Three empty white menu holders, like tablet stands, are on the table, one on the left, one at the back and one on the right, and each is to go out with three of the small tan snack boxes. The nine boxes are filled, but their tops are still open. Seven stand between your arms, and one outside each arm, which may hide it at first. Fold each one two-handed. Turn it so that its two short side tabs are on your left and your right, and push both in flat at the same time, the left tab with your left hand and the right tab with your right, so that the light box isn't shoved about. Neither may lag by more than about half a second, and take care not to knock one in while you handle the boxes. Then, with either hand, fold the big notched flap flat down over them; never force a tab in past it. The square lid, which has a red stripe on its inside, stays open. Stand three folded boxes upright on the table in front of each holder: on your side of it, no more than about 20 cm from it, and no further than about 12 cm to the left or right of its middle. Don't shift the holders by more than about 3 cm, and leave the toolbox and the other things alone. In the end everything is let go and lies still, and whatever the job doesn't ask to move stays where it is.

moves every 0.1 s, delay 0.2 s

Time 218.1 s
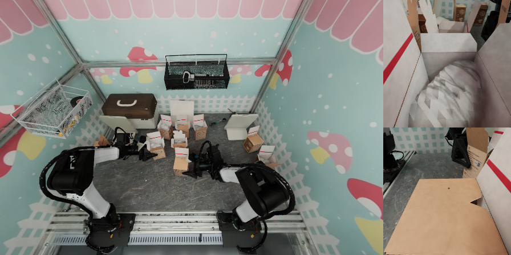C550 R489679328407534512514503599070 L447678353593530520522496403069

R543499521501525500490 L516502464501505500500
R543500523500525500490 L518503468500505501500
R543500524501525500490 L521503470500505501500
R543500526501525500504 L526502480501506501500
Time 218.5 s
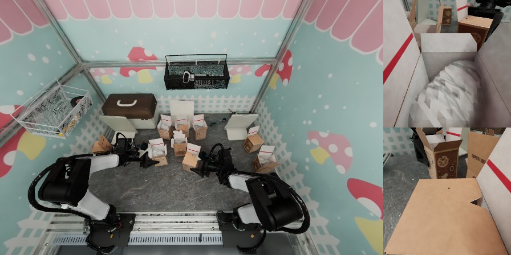C550 R502678333412534534536501593070 L452677341595530514515497401069

R543500526501526500500 L529502487501507502500
R543499527501526501490 L528504499502506502500
R544498527501527501490 L526506507503505502500
R545499529501527501490 L516515509501502502500
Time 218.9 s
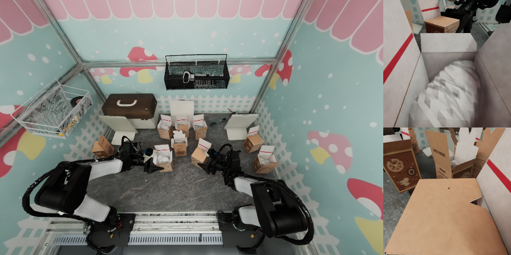C550 R514678340422534553557501582070 L461675332596528503504499400069

R545500529501527500504 L508524505499500503500
R545498530502528500500 L501530500497498504500
R545497531502528500490 L498532497496498504500
R546494533503528501490 L498531497496498504500
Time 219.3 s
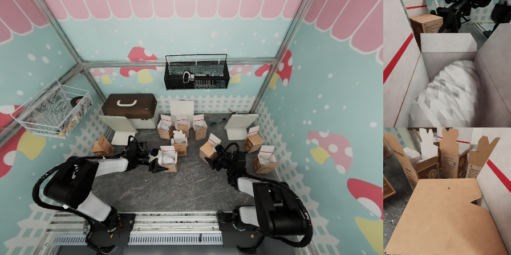C550 R526678348437534570574500567070 L466677332596527498498501400069

R547490535505529501490 L498529498497498504500
R549487536506529501504 L498523500498498503500
R551486535506529501500 L498521499498498503500
R554487533505530501490 L498519499497498503525
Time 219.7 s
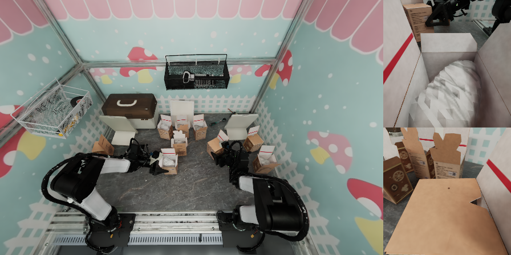C550 R538678355455534582588500548070 L466682331596528497498498400069

R556489530505530501490 L498520497496498504525
R556491528505530501490 L495516494494499504516
R557493527505531501504 L492514489491500505500
R547494523506527502500 L482504489491501503500
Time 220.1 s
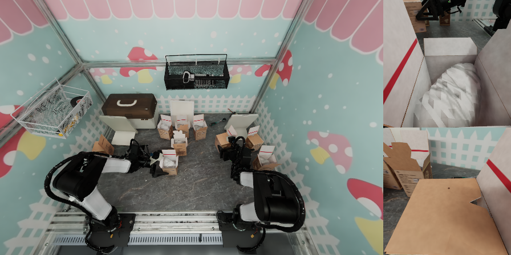C550 R551676363475533591596499526070 L466683332596528498498500400093

R538493519507524502490 L473492491492502502500
R526500510506517501490 L465482499496500501500
R518505504505512501490 L462480501498499502500
R512511500504509501504 L469492496496498506500
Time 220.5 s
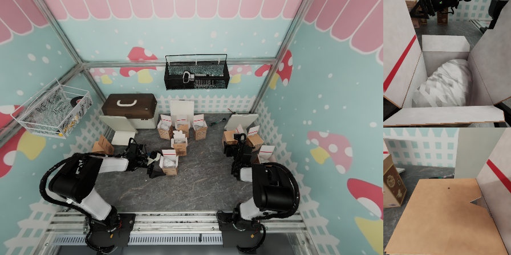C550 R561678369494533594600499506070 L462681331596528496497496400093

R510516495502507501500 L476501492494498511500
R509516494502506501490 L486505489494499513500
R509513496502506500490 L490506491495500514500
R508506499504506500490 L494507492495500514460
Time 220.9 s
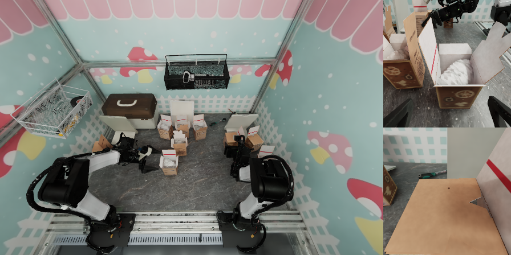C550 R563684368498535594600500502070 L453674334596530500500500400093

R508506498502506500504 L495508493495500514460
R509508496501506500525 L496509494495500513460
R508511495499506501524 L497509494495500512460
R507513492497505501516 L496510495495499512461
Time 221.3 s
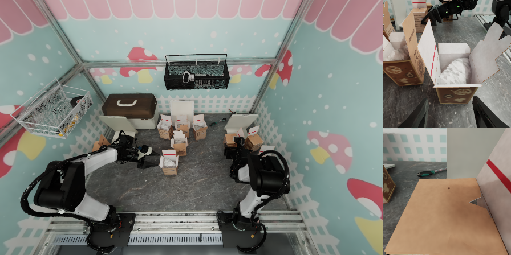C550 R563685369499533594600500501073 L452672334593537500500501400050

R507516488493505501500 L496511495495499511480
R507512478492505501500 L496509496496499510500
R506506468492504502500 L496508497497499510500
R501498462493501502500 L496508497497499509500
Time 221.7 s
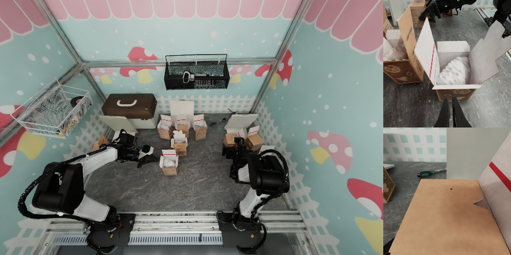C550 R563686368499534594600500501092 L453672334591543500499501400002

R497496460493499502500 L496508497496499507500
R491499461492492502500 L496509496496499506500
R486505461491487501500 L496510496495499506500
R480508467491482500460 L496510496495499506500
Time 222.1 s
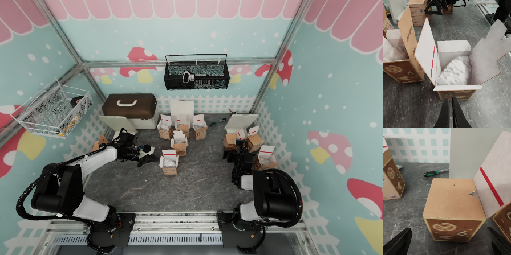C550 R561679359496533594600501504092 L453671334589545500499502400002

R473509473491479499460 L496509496495499506500
R465508479492476499460 L497508496496499505500
R460506484493475498460 L498506497497500503500
R458505487493474498461 L499504498
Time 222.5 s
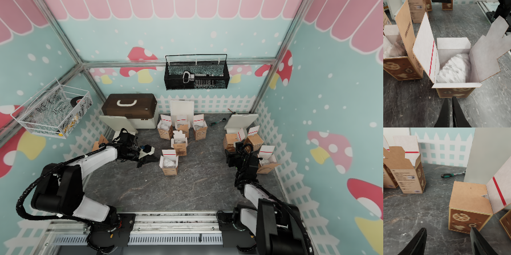C550 R555673351479533592598500522049 L452672334588548500500500400002

R457504487494474498480 L500503499
R458508486492474498500
R458512484491475497500
R458512484492475497500
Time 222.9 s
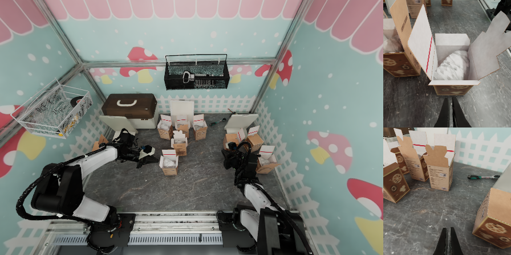C550 R542671348456536582588499547002 L452673333587550499500498400002

R458513484492475497500
R460514484492475497500
R460512484492475496500
R461510484493475496500
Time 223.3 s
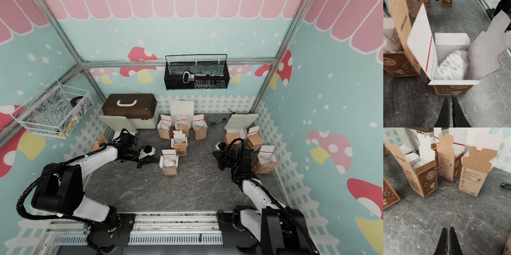C550 R528671344436540566571500570002 L452673333587550499500498400002

R461511483493475496500
R461512482493475496500
R461513482493475495500
R462512482493475495500
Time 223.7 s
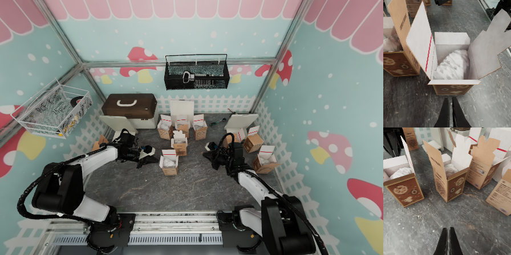C550 R514670341422543545550499587002 L452674333587550499500498400002

R462511483494476495500
R465513485494478495500
R470514486494481495500
R476515489495485496500
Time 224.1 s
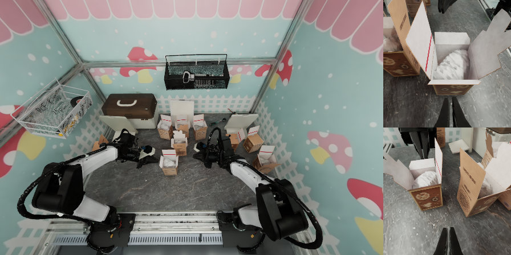C550 R500669337414546522524499597002 L452674333587550499500498400002

R488515491495491496500
R491516492495494496500
R491516494495496496500
R489516496495496497500
